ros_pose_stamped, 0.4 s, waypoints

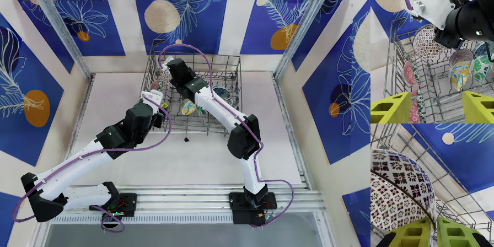R 512 -3 282, 89 4 -46, 35 -70 62, 4. L 292 89 342, 91 -25 -34, -32 -94 -15, 45. Camera -160 -20 960, 51 1 -86, -1 -100 -1
right_pose: {position: {x: 0.5120, y: -0.0032, z: 0.2818}, orientation: {x: 0.784, y: 0.339, z: 0.485, w: 0.185}}
right_gripper: {position: 0.0044}
left_pose: {position: {x: 0.2920, y: 0.0890, z: 0.3423}, orientation: {x: 0.800, y: -0.174, z: 0.573, w: 0.032}}
left_gripper: {position: 0.0453}

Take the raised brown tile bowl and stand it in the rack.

right_pose: {position: {x: 0.5352, y: 0.0176, z: 0.2598}, orientation: {x: 0.718, y: 0.360, z: 0.449, w: 0.391}}
right_gripper: {position: 0.0000}
left_pose: {position: {x: 0.2735, y: 0.0939, z: 0.3294}, orientation: {x: 0.796, y: -0.258, z: 0.528, w: 0.145}}
left_gripper: {position: 0.0461}
